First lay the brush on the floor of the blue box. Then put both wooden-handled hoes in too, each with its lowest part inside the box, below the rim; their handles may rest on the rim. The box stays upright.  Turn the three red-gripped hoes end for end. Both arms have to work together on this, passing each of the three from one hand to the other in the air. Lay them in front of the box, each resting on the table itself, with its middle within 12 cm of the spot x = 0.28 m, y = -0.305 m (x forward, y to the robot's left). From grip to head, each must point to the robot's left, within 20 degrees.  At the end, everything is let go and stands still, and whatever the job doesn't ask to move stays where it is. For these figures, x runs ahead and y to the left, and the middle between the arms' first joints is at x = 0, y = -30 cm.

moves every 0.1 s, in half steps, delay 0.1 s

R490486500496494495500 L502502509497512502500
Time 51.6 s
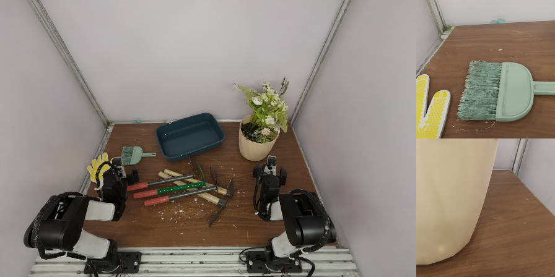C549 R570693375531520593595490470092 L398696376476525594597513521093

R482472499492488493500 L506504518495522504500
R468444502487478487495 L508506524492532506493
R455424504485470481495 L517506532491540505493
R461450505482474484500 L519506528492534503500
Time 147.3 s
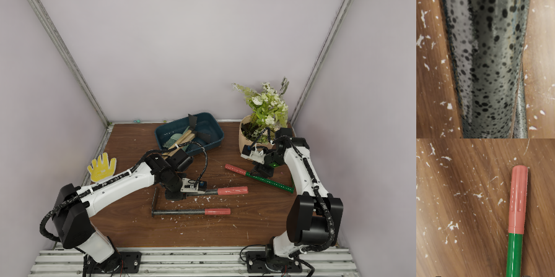C549 R546681361455587522536495593049 L474692337522597505492507401021

R584558520480514445500 L464524535529478553490
R576568517481516446500 L464524535527478550490
R569576517483516445500 L464526535527480547490
R551584513486514450500 L463532534524482537490
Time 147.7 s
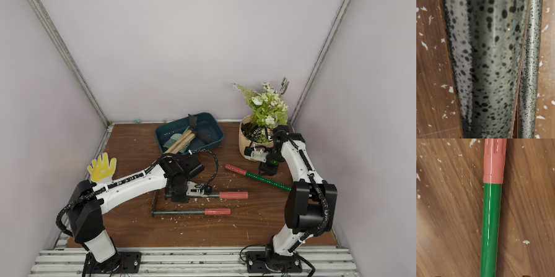C549 R558690366481597517539491591050 L473696338502599512495513401021

R539592508488514456500 L462534532522486531490
R528574496489512470500 L465526530518488524490
R522566496492512481500 L467538526515490519490
R516558498497510490500 L467548523514492517490
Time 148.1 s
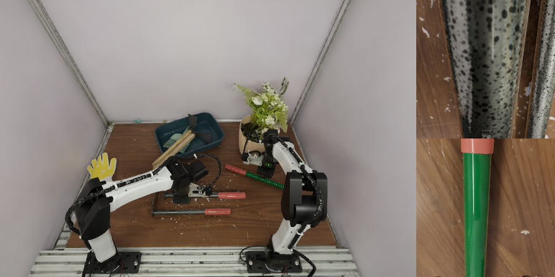C549 R563702368501599513540488591050 L471700340493598517498517401021

R511562494496506495500 L467552523512494516490
R505558491493504498500 L472546522512494516490
R504548492494504499500 L477538526514494515490
R503536490494504499500 L478534527513494513490
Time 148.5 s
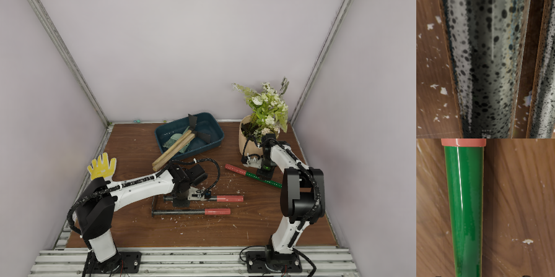C549 R564708369505599513541486590050 L470706339492598517498516401021

R503532488494504499500 L477532526513494513490
R502530483493504501500 L474532522512494516490
R501532482493504501500 L473530521512494516490
R502532480490504500500 L473530521512494516490
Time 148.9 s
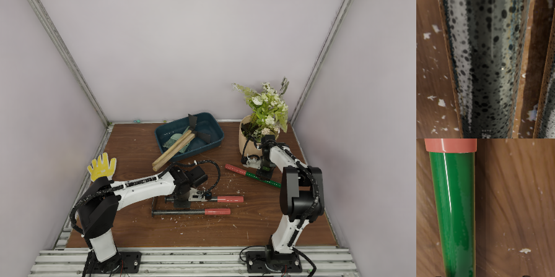C549 R564711371505599515541484590050 L471710340493598518498517402021

R502532480490504500500 L472528519512494516490
R502528480490504500500 L473524521511494517490
R501524479491504502500 L473518521511494517490
R503520478491504502500 L472514519510494515490
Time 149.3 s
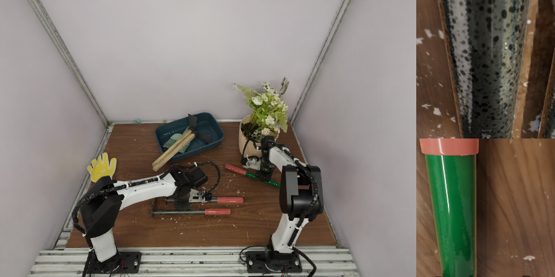C549 R564713371505599515541485590050 L471713340492598518498518402021

R502520476490504500500 L472510519511494514490
R500518477490504500500 L472508519511494514490
R500518477490504500500 L474508518511496514490
R502516480493504501500 L477506516510496513490
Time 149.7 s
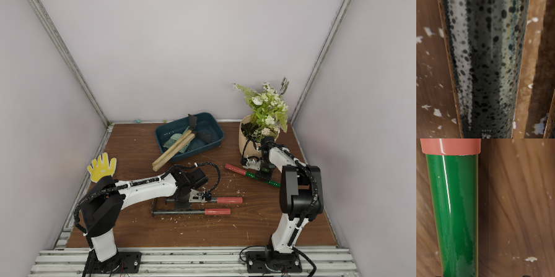C549 R564714371505599514542485590050 L470713340490598519499519402021

R502510486494502499500 L483502511507498509490
R501504492 L491500507504498505490
L495498504
hold
